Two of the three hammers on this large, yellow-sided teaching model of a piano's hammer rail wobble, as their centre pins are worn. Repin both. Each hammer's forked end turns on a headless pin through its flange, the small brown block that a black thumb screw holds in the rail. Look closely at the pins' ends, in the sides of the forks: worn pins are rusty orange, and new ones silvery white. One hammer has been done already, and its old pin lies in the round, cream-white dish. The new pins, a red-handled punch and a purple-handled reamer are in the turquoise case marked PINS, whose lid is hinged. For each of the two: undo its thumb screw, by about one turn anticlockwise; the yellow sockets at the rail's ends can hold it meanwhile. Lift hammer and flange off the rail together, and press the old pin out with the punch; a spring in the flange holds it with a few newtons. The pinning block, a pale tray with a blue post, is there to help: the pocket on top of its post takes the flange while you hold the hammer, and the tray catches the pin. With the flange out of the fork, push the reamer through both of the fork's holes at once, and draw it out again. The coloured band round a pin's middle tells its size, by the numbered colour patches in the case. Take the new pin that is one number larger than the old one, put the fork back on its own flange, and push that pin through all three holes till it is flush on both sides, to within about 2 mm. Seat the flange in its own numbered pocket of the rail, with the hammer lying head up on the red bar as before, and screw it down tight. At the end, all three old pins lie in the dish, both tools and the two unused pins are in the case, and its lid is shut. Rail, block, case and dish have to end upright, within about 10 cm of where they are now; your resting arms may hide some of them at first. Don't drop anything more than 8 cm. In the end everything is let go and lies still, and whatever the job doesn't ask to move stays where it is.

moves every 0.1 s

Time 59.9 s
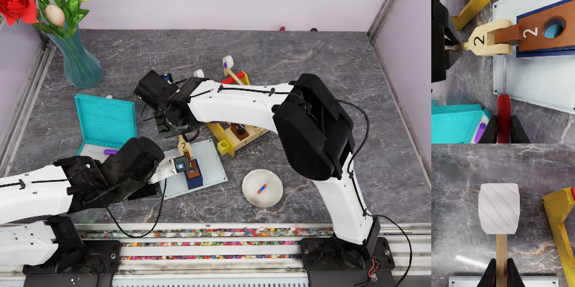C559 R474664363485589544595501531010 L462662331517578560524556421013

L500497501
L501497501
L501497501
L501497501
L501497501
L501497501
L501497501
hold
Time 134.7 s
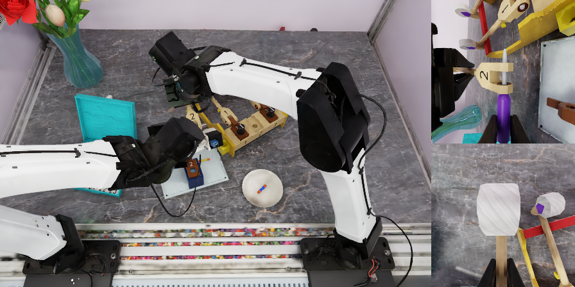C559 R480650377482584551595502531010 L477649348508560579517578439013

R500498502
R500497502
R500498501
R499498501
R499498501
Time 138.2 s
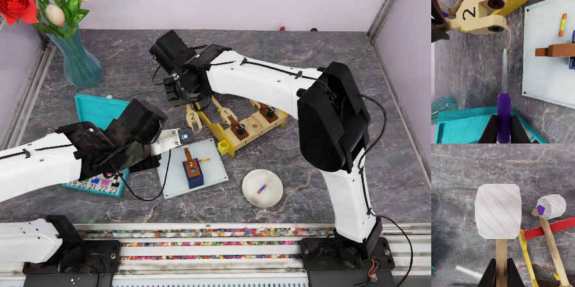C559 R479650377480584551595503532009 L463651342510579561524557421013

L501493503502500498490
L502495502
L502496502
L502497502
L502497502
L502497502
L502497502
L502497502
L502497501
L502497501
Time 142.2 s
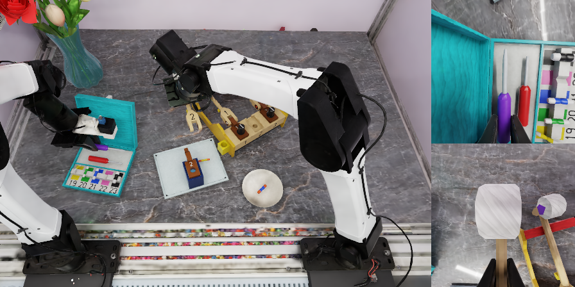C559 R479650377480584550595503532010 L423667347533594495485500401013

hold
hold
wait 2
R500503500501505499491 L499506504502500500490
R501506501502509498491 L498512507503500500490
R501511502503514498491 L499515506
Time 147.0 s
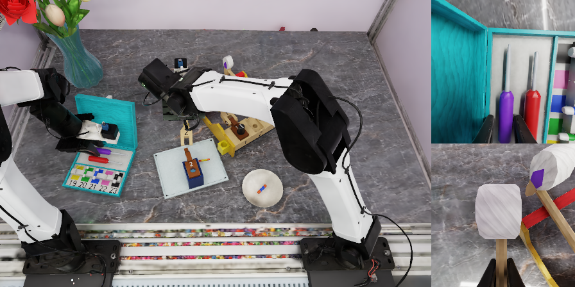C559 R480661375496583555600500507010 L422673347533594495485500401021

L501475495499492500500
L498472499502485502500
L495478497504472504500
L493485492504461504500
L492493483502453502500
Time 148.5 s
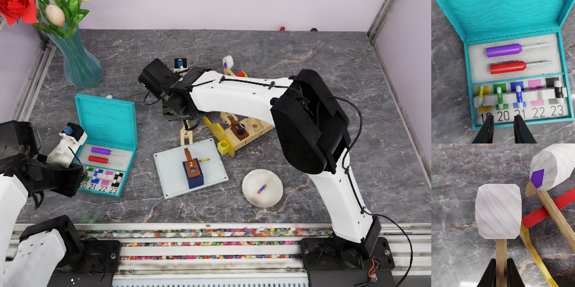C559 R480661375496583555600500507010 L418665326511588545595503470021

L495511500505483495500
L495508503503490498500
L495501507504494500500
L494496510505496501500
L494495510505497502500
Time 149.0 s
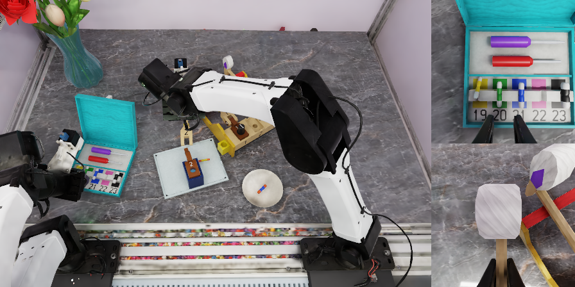C559 R480661375496583555600500507010 L418669325511588546598498480021

L495496508505498502500
L495496508504498502500
L496497506504499502500
L497498504
L498499502
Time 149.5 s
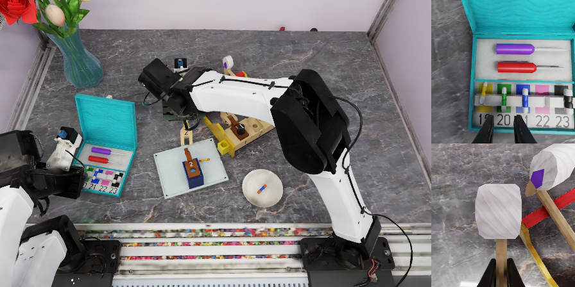C559 R480661375496583555600500507010 L417668327509587549598501482021

hold
hold
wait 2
L500502502
L500503504501501500500
L501506505
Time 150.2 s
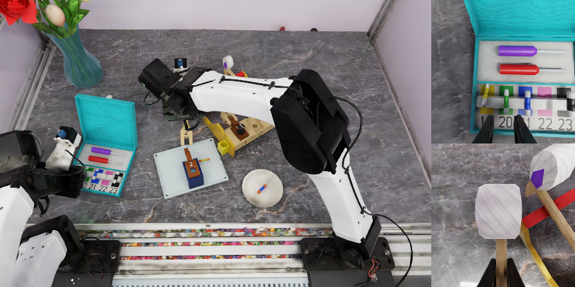C559 R480661375496583555600500507010 L416668327508586550598501482021

L502509504500501499500
L502508503
L502507503
L502505503500501500500
L502505502
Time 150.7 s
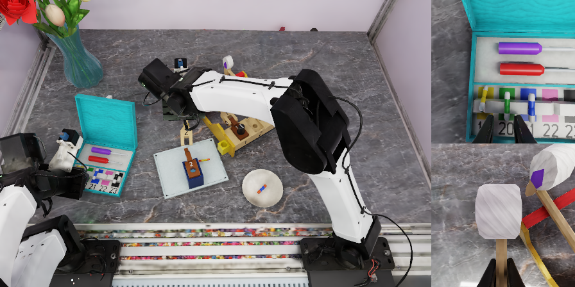C559 R480661375496583555600500507010 L416671328508586550598501482021

L502505501
L503505499499501499500
L503503499
L503502500
L503501500
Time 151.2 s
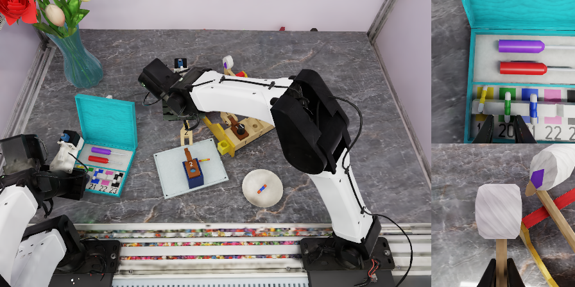C559 R480661375496583555600500507010 L416673327508587549598501483021

L503501500
L503501500
L503501500
L503501500
L502500500
L502500501
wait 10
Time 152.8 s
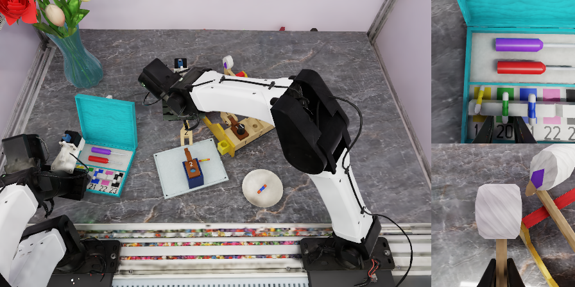C559 R480661375496583555600500507010 L417673327509587548598500482021

hold
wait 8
L500499501500500500479
L500499500500500500479
L499499501500500501494
hold
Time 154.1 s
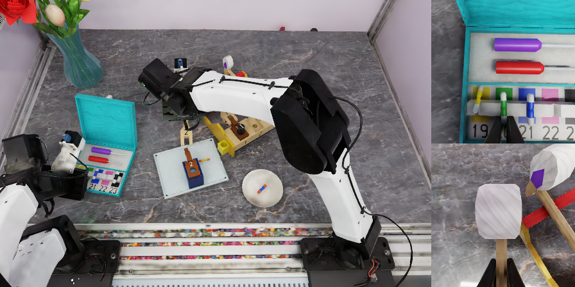C559 R480661375496583555600500507010 L417673327510587548598499482004

hold
L499499501
L499499501
L499499501
L499499501
L499498501
L499498501
hold
L499498501
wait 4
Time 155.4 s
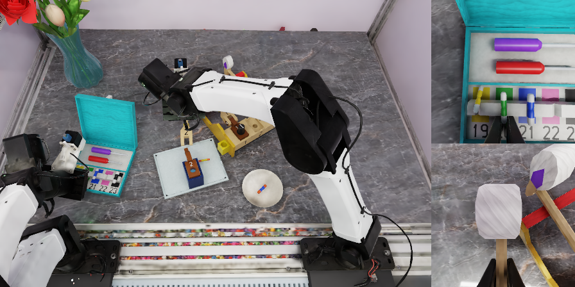C559 R480661375496583555600500507010 L417673327509587548598500481004

hold
hold
hold
hold
hold
L501497495498500499497
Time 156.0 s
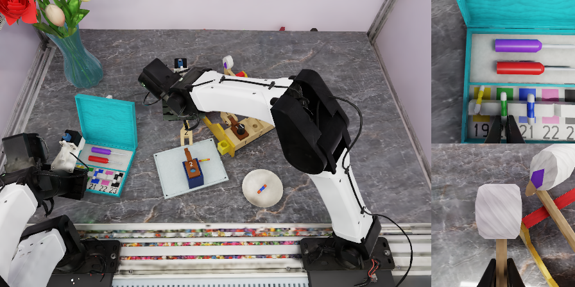C559 R480661375496583555600500507010 L417673327509587548598500482004

L503494490496500498497
L504480492497502501497
L506472492498504503497
L521476498503516510497
L535487502507526516497
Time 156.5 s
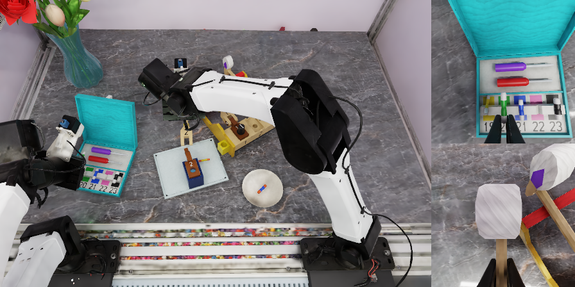C559 R480661375496583555600500507010 L421660331510583556595509470004

L548499501510533519497
L548501504513533521497
L549504505515532522497
L550501508518532523497
L549502508520530522497
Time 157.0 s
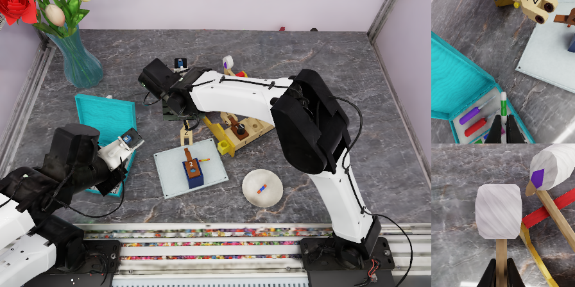C559 R480661375496583555600500507010 L448656332527573562560538429004

L548503508520529522497
L539507507516521518497
L533508506512515514497
L521512504507508511497
L513514503502504508497
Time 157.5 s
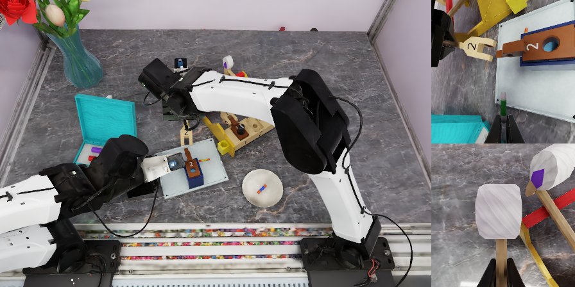C559 R480661375496583555600500507010 L465661332532572561527555421004

L505508503502501505497
L500503504502499503497
L497499503503499502497
L496500502
L495502501
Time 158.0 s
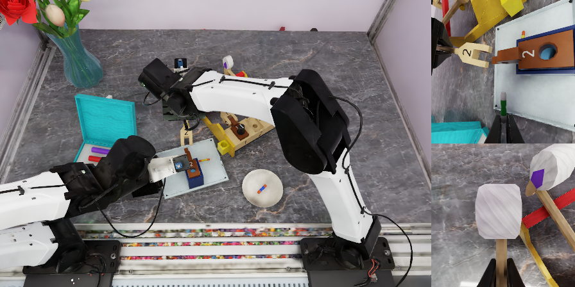C559 R480661375496583555600500507010 L467661333532572562526556421004

L495502501
L496502500
L496503499
L497503499
L498503499
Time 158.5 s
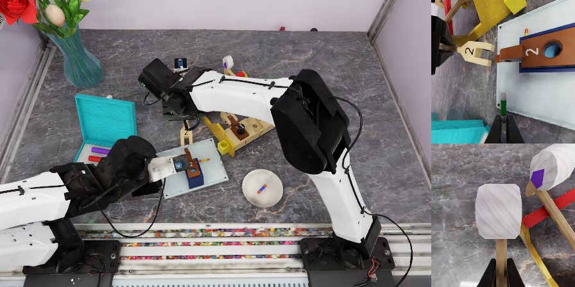C559 R480661375496583555600500507010 L466661333530571563525558423004

L498503498
L498503498
L498503498
R500501498 L499503499
R500502497499500500491 L500503499
R500503495498500500491 L500503499
R500503493497500500491 L500503500
R500503493497500500491 L500503500
R500503493 L500503499
R500502494 L500502500
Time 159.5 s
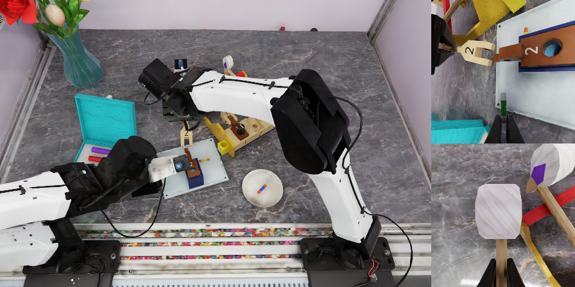C559 R480662374496584554600500507010 L466662333530572563525558422004

R500502495
R499501496
R499501496500500499491
R498500496
R496499496502500500491
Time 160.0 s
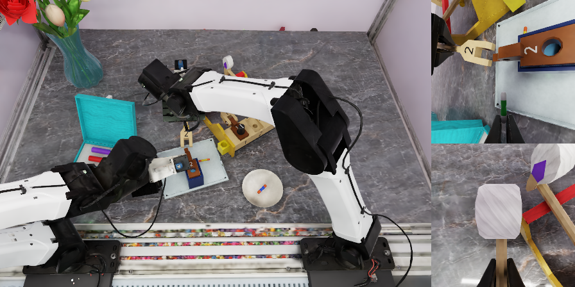C559 R480662373496584554600500507010 L466662333529572563525558422004

R496498497
R496497498503500500491
R496497499504500500491
R496496500504501500491
R496496501504501500491
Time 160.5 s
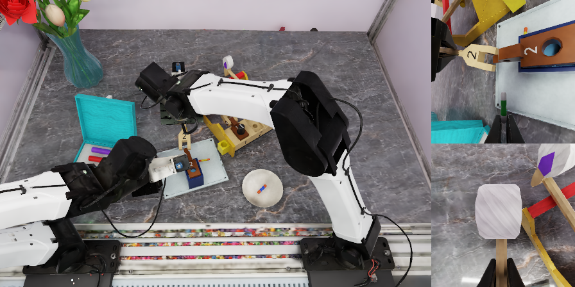C559 R479662371495584554600500508010 L466662333530572563525558422004

R496496502504501500491
R497497502504501500491
R497497502504501500491
R497497502503501500491
R496497502503501500491
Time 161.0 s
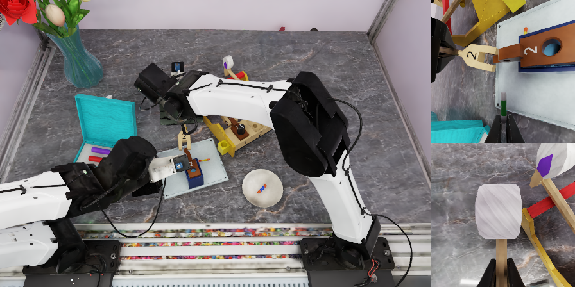C559 R479661371496583555600499508010 L466662333530572563525558422004

R496498502
R497498502
R496499502
R496499502
R496499502
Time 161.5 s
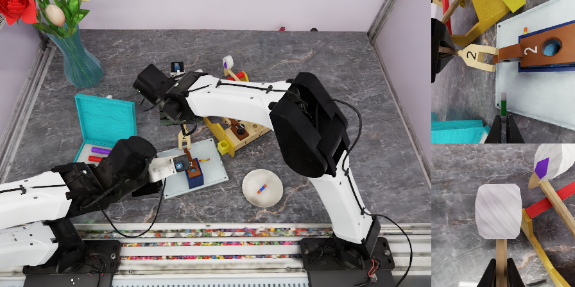C559 R479661371497583556600498507010 L466662333530572563525558422004

R496499502
R496500501
R497501501
R497502500
R497502500
R497502500
R497502500
R497502500
R497502500
R497502500
R497502500
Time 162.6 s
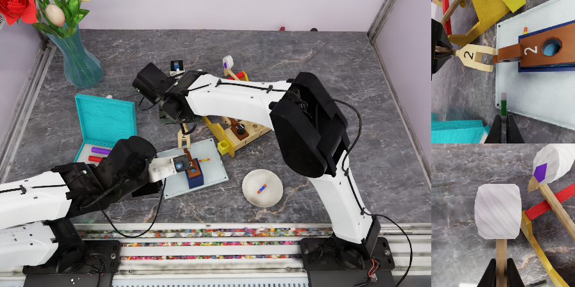C559 R479660372498582557600498507009 L466662333530572563525558422004

R498502500
R498502500
R498502500
R498502500
R499502500
R498502500
R499502500
hold
R499501500
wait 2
R496502499499497501492
R492503498498494501492
R489503496497491501492
R487504495497489502492
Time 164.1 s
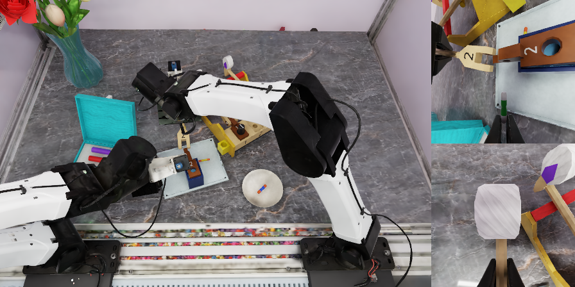C559 R477660372495583556599498512009 L466662333530572563525558422004

R486504494496487501492
R485505493496486501492
R489505492496487500492
R491505492496489500492
R495506491495491499492
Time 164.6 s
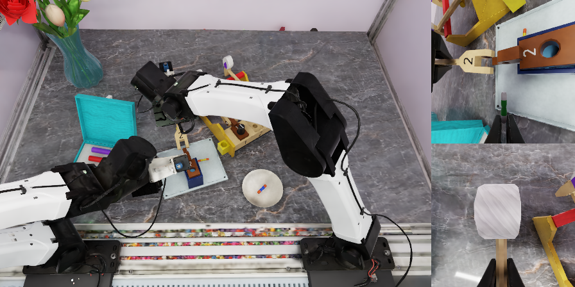C559 R473661371487584553597500525009 L466662333530572563525558422004

R499507489494493498492
R500507487494495498492
R502508486494495497492
R502507486494496497492
R502508486494496497492
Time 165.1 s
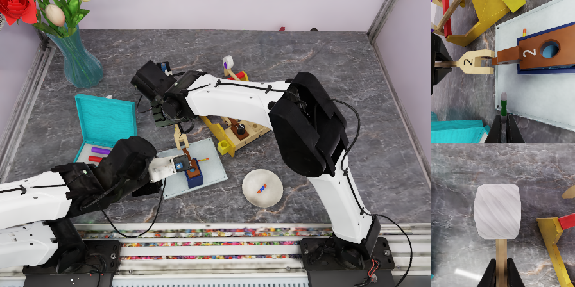C559 R472661371485584552596500528009 L466662333530572563525558422004

R503507486494496497492
R503507486494496497492
R501507485494494497492
R499507485494493497492
R497507484494491497492
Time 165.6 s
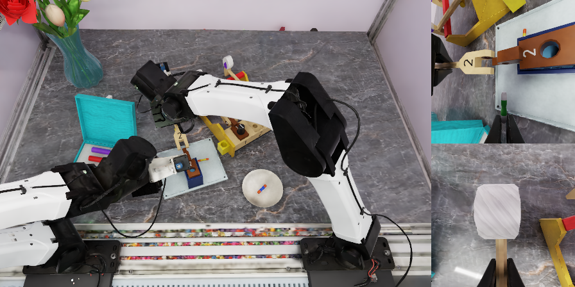C559 R471661370483584551595500531009 L466662333530572563525558422004

R496507483494489497492
R495507483494488497492
R494507483495487497492
R496507483495489496492
R498507484496491496492
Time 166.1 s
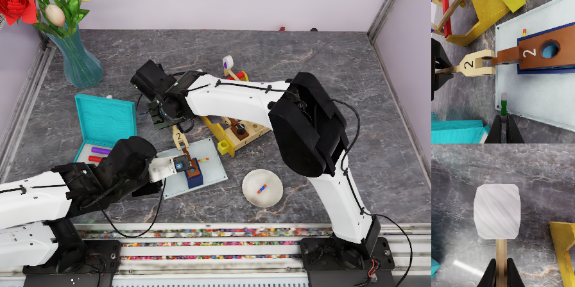C559 R469661369478585548592501540009 L466662333530572563525558422004

R500507485496493496492
R502507486496495496492
R503507486496496496492
R505507485495497495492
R505507485495497495492
R505507486495498496492
R505507486495498496492
R505507486495498496492
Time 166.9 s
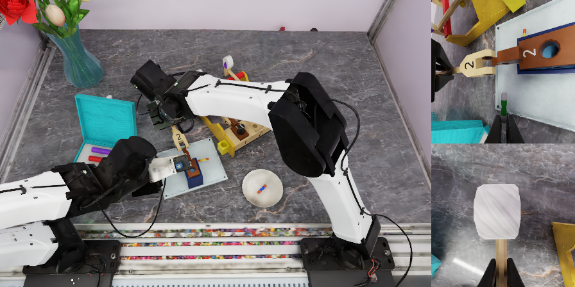C559 R468662368477586547591501542009 L466662333530572563525558422004

R505507487495498496492
R505505489496498496492
R504504493498499498492
R503502497
R502500500
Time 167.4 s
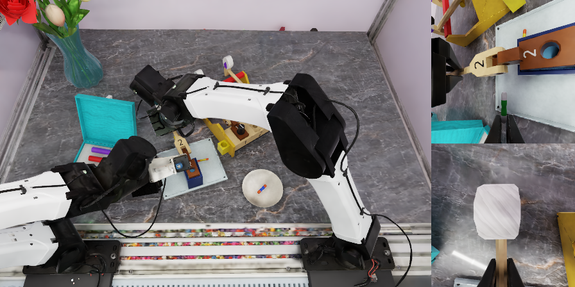C559 R469664364479588542590500544009 L466662333530572563525558422004

R501498502
R501497503
R500497503
R500497503
R500497503
R500497503
R500497502
R500497502
R500497502
R500496502
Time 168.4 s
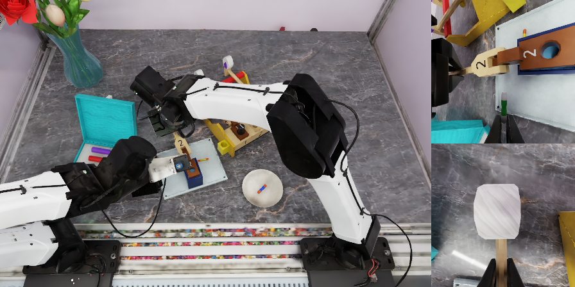C559 R469664364479588542590500544009 L466662333530572563525558422004

R500496502
R500496502
R500496502
R500496502
R500496502
R500496502
R500496502
R500496502
R500496502
R500496502
R500497502
R500497502
R500497502
R500497502
R503497503500503500492
R506496505501505499492
R509495505500507499492
R510493505499508499492
R509491506499508499492
R507489506499507500492
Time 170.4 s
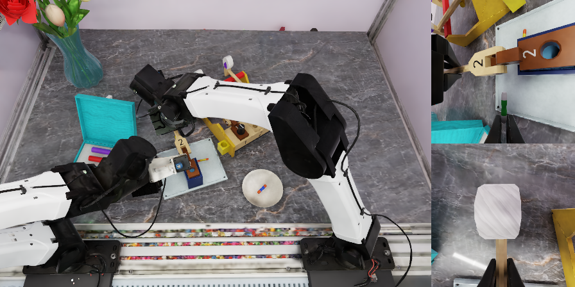C559 R470663365482588543592500540009 L466662333530572563525558422004

R506492506499505500492
R505495506499504500492
R504496506500504500492
R504497505500504500492
R504497506500504500492
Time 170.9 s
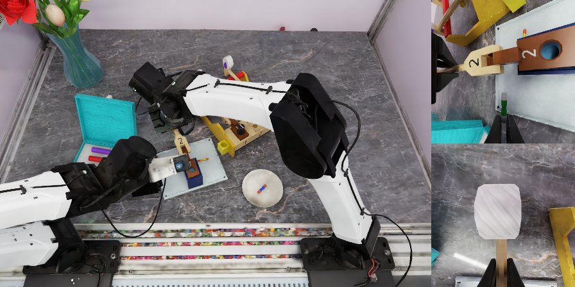C559 R471662365483588543592500538009 L466662333530572563525558422004

R504498505500503500492
R504498505
R504500505
R503500505
R502500504
